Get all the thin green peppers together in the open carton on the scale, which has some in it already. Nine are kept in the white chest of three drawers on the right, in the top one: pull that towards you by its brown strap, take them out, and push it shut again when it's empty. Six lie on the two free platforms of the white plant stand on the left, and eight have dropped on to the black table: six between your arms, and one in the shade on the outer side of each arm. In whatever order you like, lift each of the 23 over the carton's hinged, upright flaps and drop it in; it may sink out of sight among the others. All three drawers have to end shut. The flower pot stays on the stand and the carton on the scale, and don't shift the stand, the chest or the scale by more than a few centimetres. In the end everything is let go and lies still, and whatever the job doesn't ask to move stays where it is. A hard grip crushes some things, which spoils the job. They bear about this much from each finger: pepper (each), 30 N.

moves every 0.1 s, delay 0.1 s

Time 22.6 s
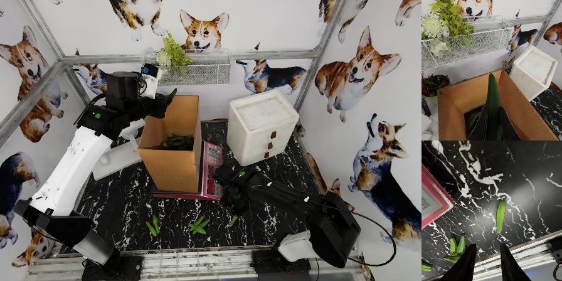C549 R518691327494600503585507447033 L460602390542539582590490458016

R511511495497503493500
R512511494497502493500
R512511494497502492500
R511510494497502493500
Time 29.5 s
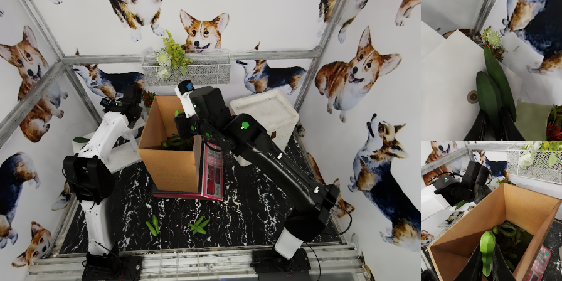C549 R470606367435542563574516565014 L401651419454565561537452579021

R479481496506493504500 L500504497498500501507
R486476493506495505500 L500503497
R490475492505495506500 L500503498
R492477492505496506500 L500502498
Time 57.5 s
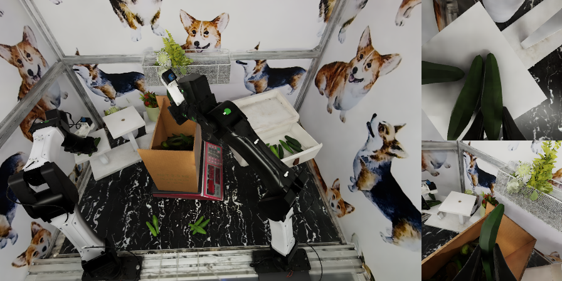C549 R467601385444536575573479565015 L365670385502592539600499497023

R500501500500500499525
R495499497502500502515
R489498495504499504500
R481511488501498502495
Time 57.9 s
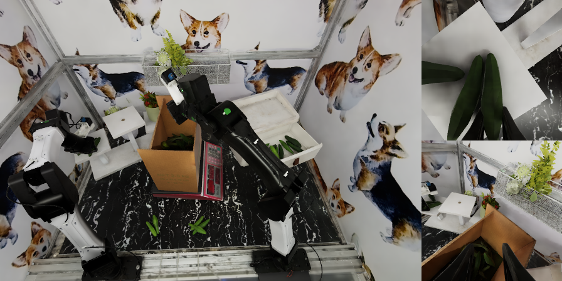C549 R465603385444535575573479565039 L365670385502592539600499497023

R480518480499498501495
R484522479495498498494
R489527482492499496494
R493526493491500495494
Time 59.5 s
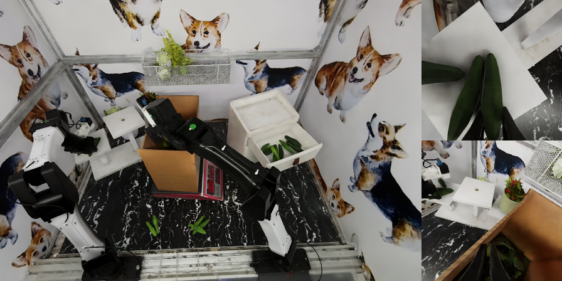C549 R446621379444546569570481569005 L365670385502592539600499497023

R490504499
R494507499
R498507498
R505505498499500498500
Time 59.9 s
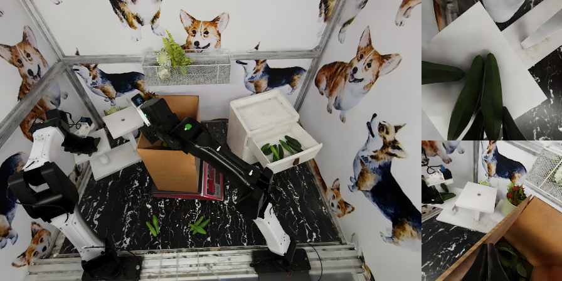C549 R442620379443544569570482569004 L365670385502592539600499497023

R510500497
R520486497501499500500
R530465496504499502500
R537443496508499506500
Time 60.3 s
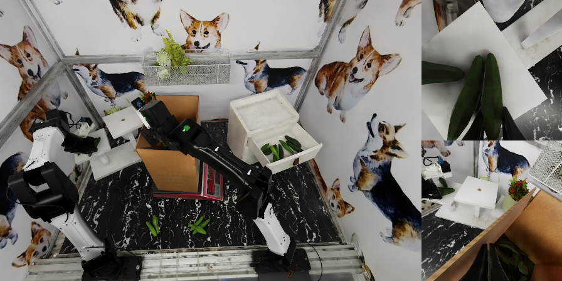C549 R442623379444547568569481570004 L365670385502592539600499497023

R541431497511499509500
R541441497510500508500
R537456497509500506500
R524476497506499503500
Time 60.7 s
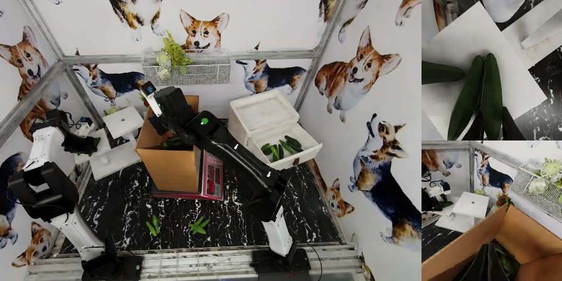C549 R453606379441535573572482567004 L365670385502592539600499497023

R514488498504498501500
R507493499502498500500
R506495499
R507494499
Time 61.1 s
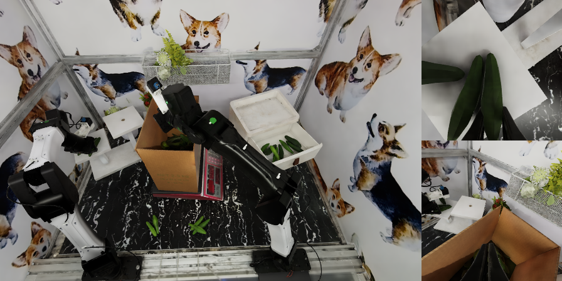C549 R456603378441532574572482567004 L365670385502592539600499497023

R507494499
R507494499
R506494498
R504495497
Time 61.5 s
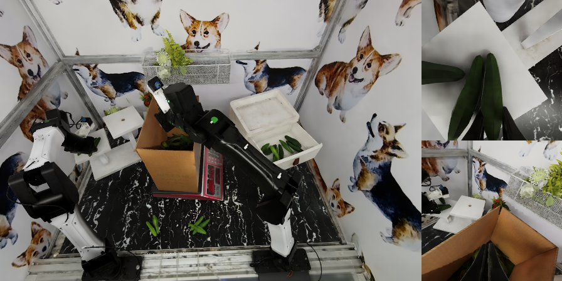C549 R457603379440532574572481567004 L365669385502592539600500497023

R502498498
R500502499
R499505501
R499505501
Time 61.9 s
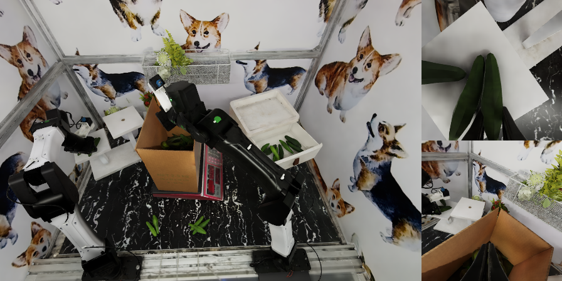C549 R458601378440531574572480567004 L365669385501592539600500497023

R499503501
hold
hold
R513507498496499497529 L504490495501500500500
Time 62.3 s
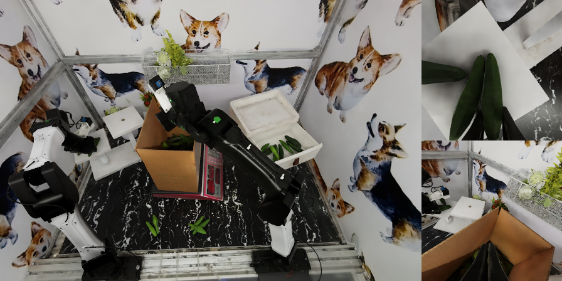C549 R458601378440531574572480567004 L365670385501592539600501497023

R526513496491498494529 L506479491
R550515496487500492516 L517457489505503502500
R568511494485502492500 L527435489510507504500
R581512492484504491500 L545414494518513505500
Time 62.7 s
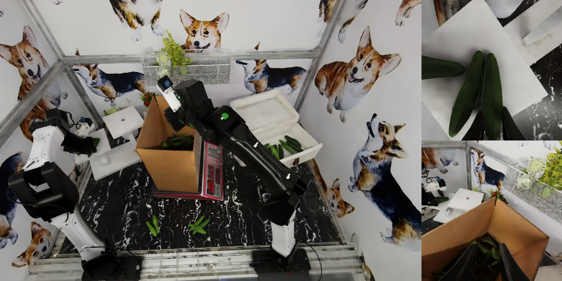C549 R470604380443542571571482568032 L367667383501593536600500496023

R585515491484505490500 L557398498525518506500
R582529490482504487500 L567397499528523506500
R578542490480504485500 L571403499528525505500
R573553490477503483500 L573411497528527503500
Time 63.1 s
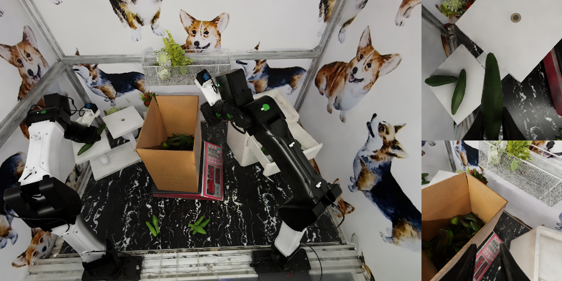C549 R496605381453553571576484562032 L382645384502586552598510481023

R571556489476503484500 L573414496528527503500
R570556488476504485500 L575414493530528502500
R570555486476504487500 L576410492532529502500
R568552485476505490500 L578409489534530500500
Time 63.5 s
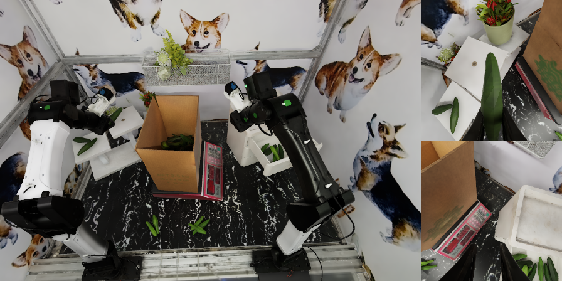C549 R522620382470573561580485558032 L404626386514574565589519459023

R568550485476505492500 L579407488536531499500
R566549485476506494500 L583414484534532495500
R564550485476507496500 L586419481532532492500
R555549487478506499500 L588436478523531487500
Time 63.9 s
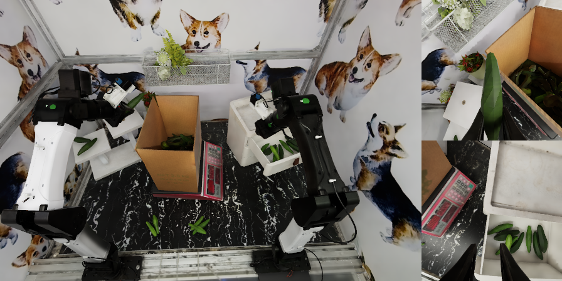C549 R547633380484586548586488550032 L428609386536558573574531440023

R548548490479506501500 L589450476515530484500
R534539492483504502500 L578470480505526483500
R524530494487503502500 L568489486497521484500
R510521494490501502500 L549498491495515488500
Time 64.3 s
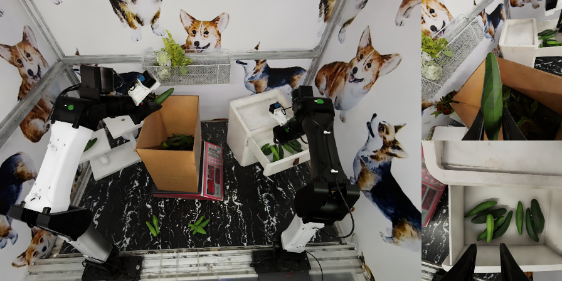C549 R564644379490593535590494542032 L455602382561548563558528423023

R502515494492500503500 L537497492497511491500
R498512495493499503500 L522486490501507492500
R497512495493499503500 L512479490505505493500
R497512495493499502500 L507476491506504493500
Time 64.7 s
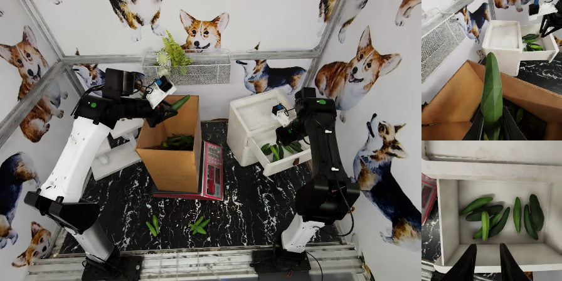C549 R566646379490594534591495542032 L465609382568551553552518417023

R497512495493499502500 L505476492507504494500
R498510496494499502500 L505477492506504494500
R498506497497499502500 L505477492506504494500
R499502498 L504478492506503495500
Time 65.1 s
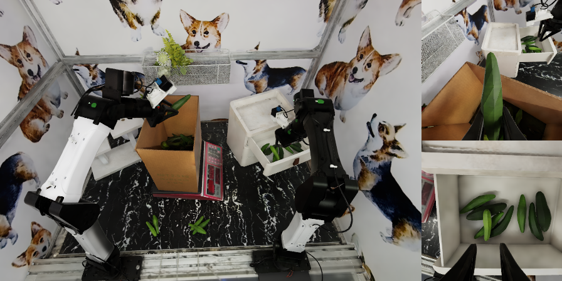C549 R566648378488595529591498542032 L466608382569549553552517416023

L502481493506502496500
L500484493505501498500
L500488493503501499500
L500495496
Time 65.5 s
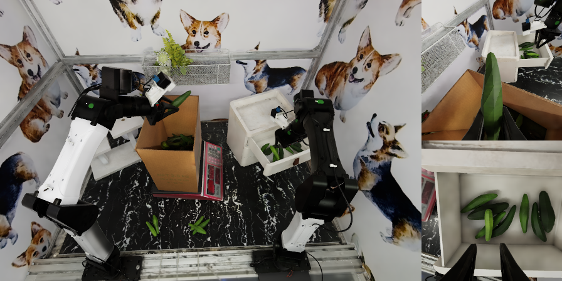C549 R566649378487595528590500543032 L467603381572544554551519416023

hold
L500503501
R500498500 L499504501
R500498500 L499505501
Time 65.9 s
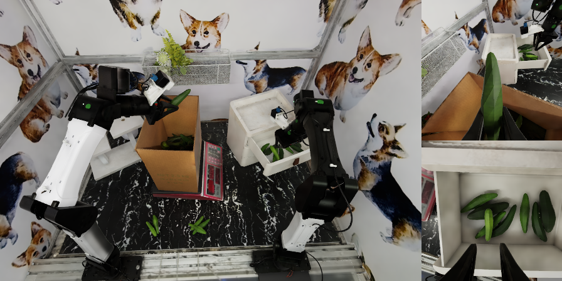C549 R566649378487595528590500543032 L467601380573543554550520416023

R500498500 L500505501
R500498500 L500505502
R500498500 L500504502
R500498500 L500504503
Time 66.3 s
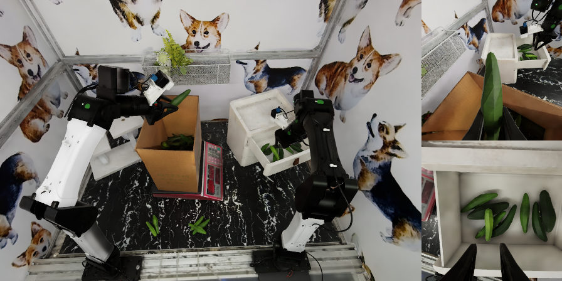C549 R566649378487595527590500543032 L467601380572543554550520416023

R500497500 L500505503
R500497500 L500505503
R500498501 L500503502
L500502502
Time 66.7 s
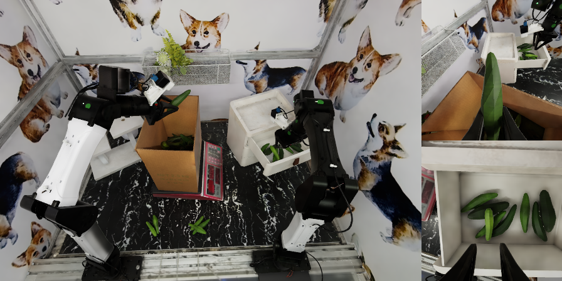C549 R566649378487595528590500543032 L467602380572544553550519416023

L500502502
L500502501
hold
hold
